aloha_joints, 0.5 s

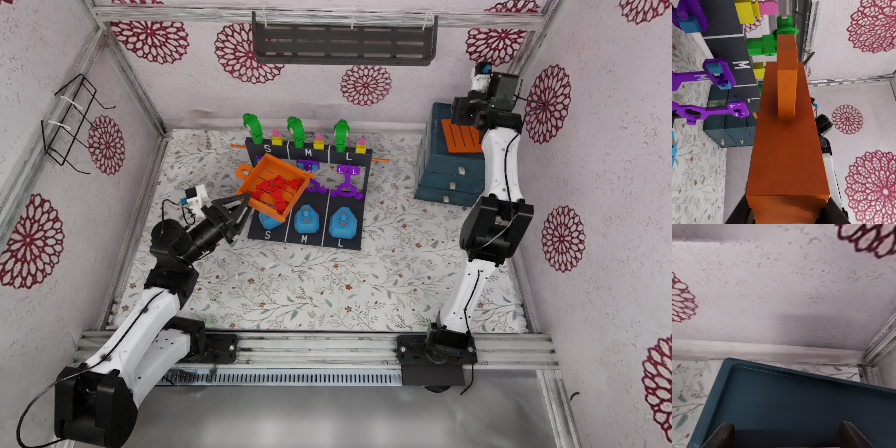R joints -12 123 122 -35 -12 -7, 595 -397 280, 83 3 -56, 4 -100 0, 60. L joints -10 48 21 28 33 -87, 279 163 279, 73 -69 3, -7 -3 100, 36. Camera -150 -33 972, 48 -1 -88, 0 -100 2
[-0.171, 0.835, 0.368, 0.482, 0.579, -1.526, 0.38, -0.218, 2.147, 2.134, -0.605, -0.211, -0.128, 0.64]

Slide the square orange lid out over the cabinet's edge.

[-0.171, 0.835, 0.368, 0.482, 0.579, -1.526, 0.00, -0.226, 2.211, 2.216, -0.658, -0.221, -0.143, 0.64]
